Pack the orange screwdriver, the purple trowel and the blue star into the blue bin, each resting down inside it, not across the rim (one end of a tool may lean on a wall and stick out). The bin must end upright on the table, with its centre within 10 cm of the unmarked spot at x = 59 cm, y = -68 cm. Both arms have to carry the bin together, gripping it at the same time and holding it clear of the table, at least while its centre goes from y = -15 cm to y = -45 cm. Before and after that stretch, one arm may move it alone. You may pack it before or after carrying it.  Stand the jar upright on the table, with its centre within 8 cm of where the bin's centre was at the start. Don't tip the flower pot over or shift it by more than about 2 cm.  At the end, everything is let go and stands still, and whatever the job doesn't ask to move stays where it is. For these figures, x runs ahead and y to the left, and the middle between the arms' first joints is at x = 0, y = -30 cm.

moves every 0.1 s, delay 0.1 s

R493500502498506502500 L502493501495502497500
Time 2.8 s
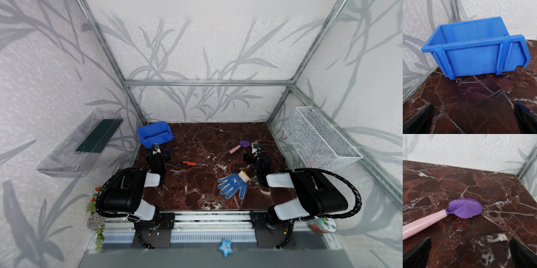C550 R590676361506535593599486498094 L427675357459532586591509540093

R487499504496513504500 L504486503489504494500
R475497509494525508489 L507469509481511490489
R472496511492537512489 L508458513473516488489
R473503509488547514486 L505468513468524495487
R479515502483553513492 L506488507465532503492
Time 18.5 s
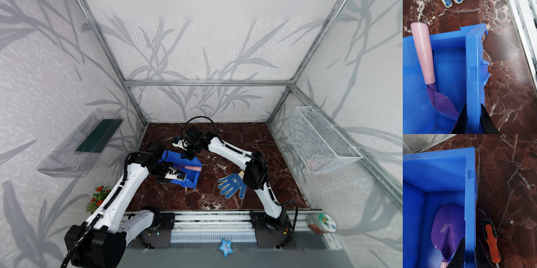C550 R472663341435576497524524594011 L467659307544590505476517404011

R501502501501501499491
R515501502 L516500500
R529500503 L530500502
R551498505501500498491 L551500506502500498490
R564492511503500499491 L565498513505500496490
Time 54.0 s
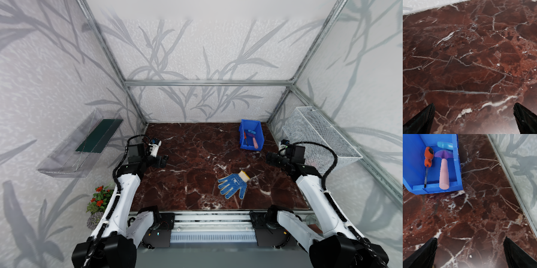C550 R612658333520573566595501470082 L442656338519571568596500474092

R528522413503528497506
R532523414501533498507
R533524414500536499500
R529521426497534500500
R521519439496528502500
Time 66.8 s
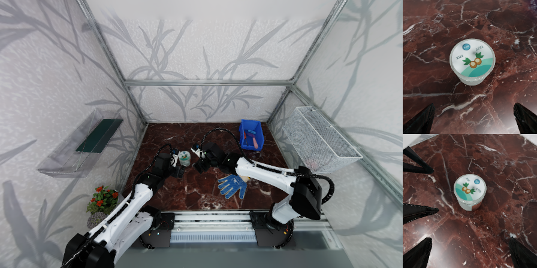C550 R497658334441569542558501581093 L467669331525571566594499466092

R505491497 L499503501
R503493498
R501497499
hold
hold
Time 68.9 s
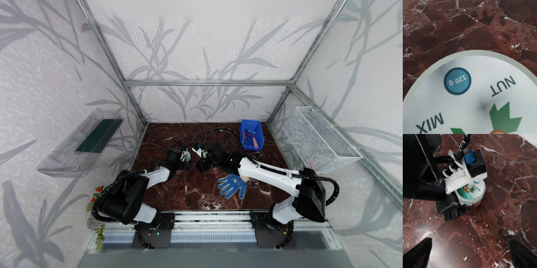C550 R498655333441569542558501581093 L473690348523573564594500466092

L503489511504501499500
L503489510503500499495
L502491508503500499495
L501495505
hold
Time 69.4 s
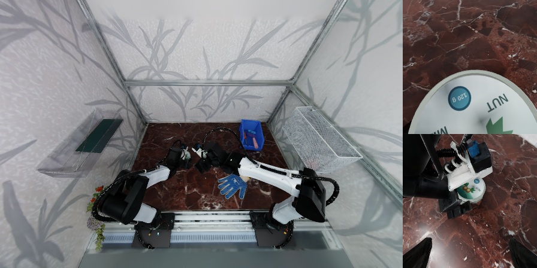C550 R498655333441569542558501581093 L474687351524571567594500466088

hold
hold
L499500500500500500495
L499500500500500500495
L500500500500500500490
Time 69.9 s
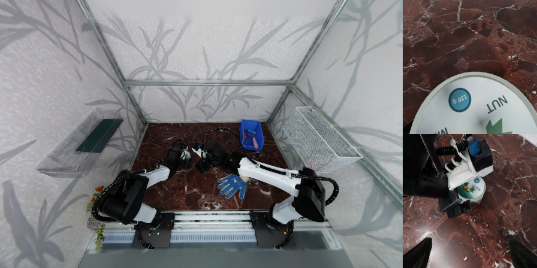C550 R498656333441569542558501581093 L474687351524571567594500466085

L500500500500500500490
L500500500500500500490
L500500500500500500490
L500500500500500500495
L500500500500500500495
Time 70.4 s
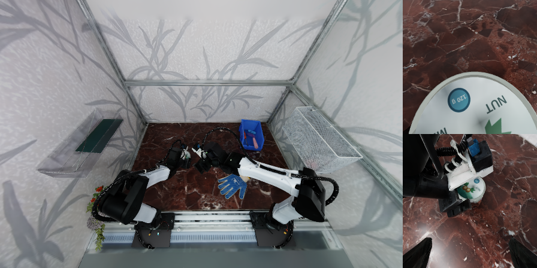C550 R498656333441569542558501581093 L474687351524571567594500466079

L495488504500498500495
L491475508500496500505
L480458517500492500500
L470444524501488500500
L453454534500485500500
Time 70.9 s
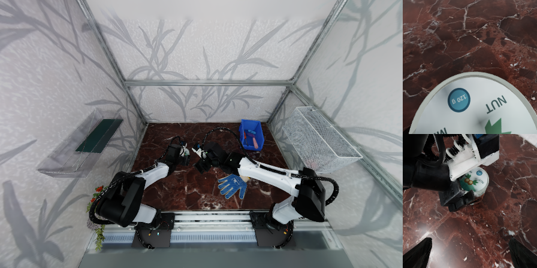C550 R498656333441569542558501581093 L472679355521570568595500470079

L441473538497483500500
L431496542494483501500
L431511544492485501500
L434512546494487500500
L436506549497488500500
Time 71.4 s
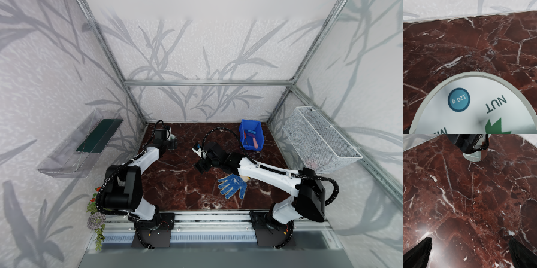C550 R498656333441569542558501581093 L445669376502569572600501496079

L437503552499488499500
L438505552499488499500
L446513544498490499500
L454520535497491499500
L469519522497493499500
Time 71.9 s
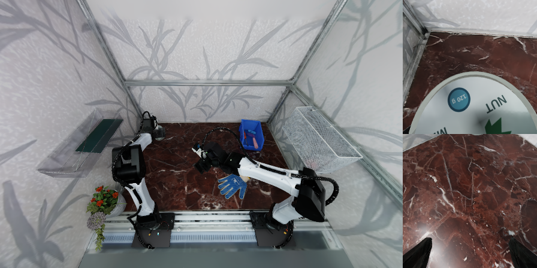C550 R498656333441569542558501581093 L419672399488569571599501515079

L479515514497495499500
L489507506498496499500
L494501502
L496499499
L496500498
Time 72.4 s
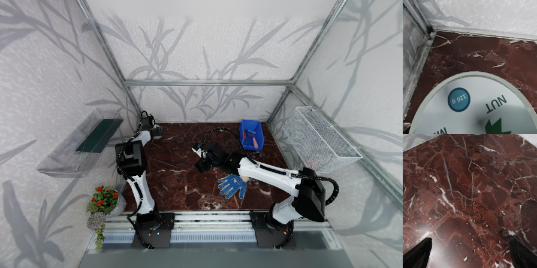C550 R498655333441569542558501581093 L413677404486570570598501519079

L496500498
L497500498
L497500499
L497500499
hold
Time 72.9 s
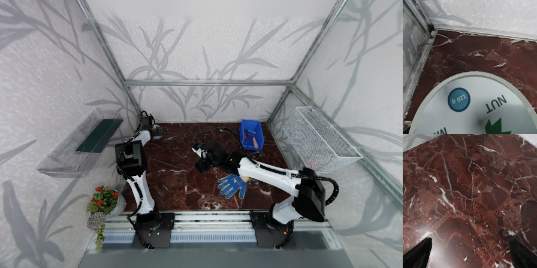C550 R498655333441569542558501581093 L412677404485571569598501520079

hold
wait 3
L501510500
L501519500
L501524500
L501527499
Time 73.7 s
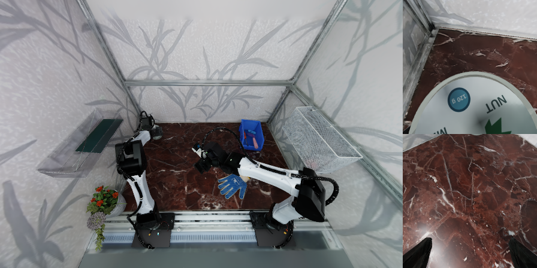C550 R498655333441569542558501581093 L412679404485571569598500521079

L501525498
L501521498
L501514499
L501509499
L501506499501501500514
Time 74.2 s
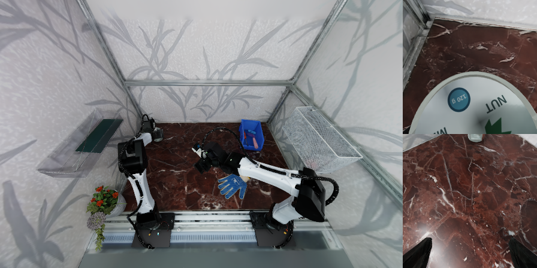C550 R498655333441569542558501581093 L412685404485572568598500521079

L501506498501501500514
L501507497500501500510
L501508496
L501508495
L501506496
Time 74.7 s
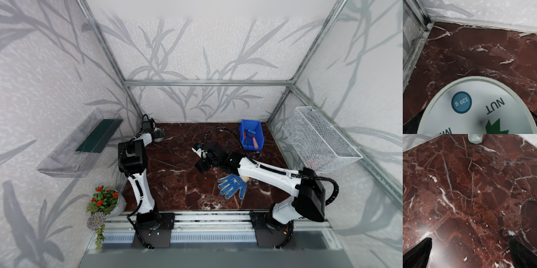C550 R498655333441569542558501581093 L411685405485571569598500521092

L502494489
L504483482
L506469472
L507447469503500501500
L507434468505500501500
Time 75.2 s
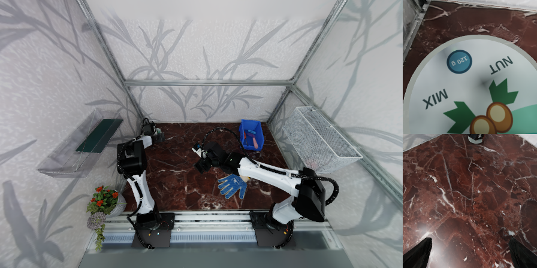C550 R498655333441569542558501581093 L413688397486574566598500521092

L507436466504500501500
L507454469
L506471472
L504487481
L503494486497500500500
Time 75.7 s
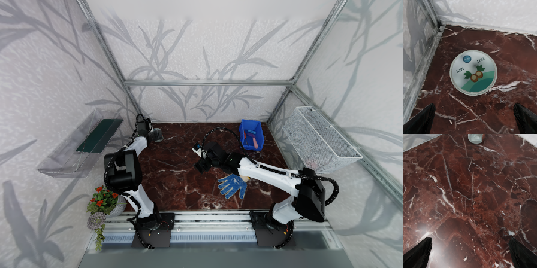C550 R498655333441569542558501581093 L415669388485569570598500521092

L502495491
L502493493
L502490494
L502490494
L502490495
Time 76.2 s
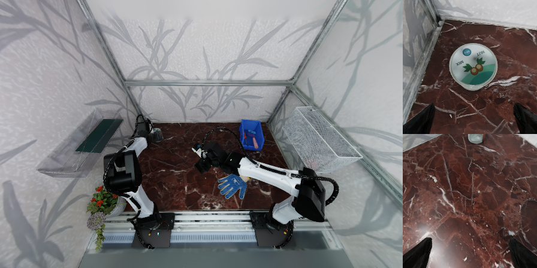C550 R498655333441569542558501581093 L415669386485571569598500521092

L502493497
L501497499
hold
L501502500
hold
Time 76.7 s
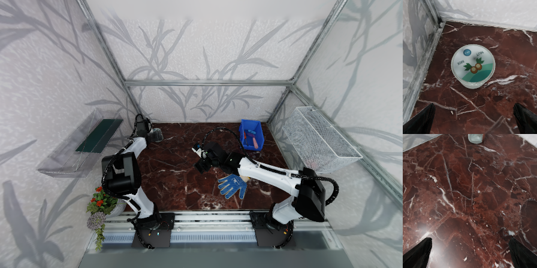C550 R498655333441569542558501581093 L416667385485571569598500521092

hold
hold
hold
hold
hold
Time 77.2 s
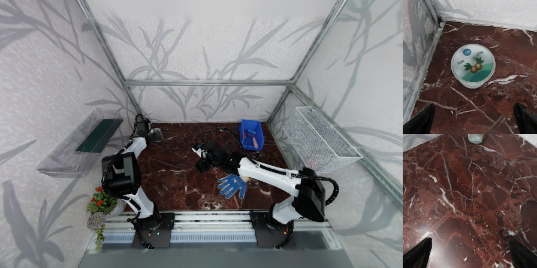C550 R498655333441569542558501581093 L416667385485571569598500521092

hold
hold
hold
hold
hold
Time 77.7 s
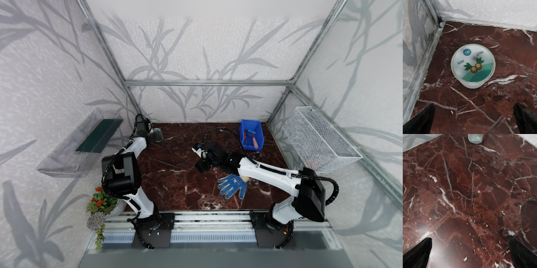C550 R498655333441569542558501581093 L416667385485571569598500521092

hold
hold
hold
hold
hold
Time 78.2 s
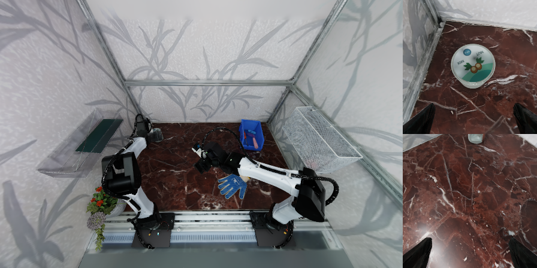C550 R498655333441569542558501581093 L416667385485571569598500521092

done
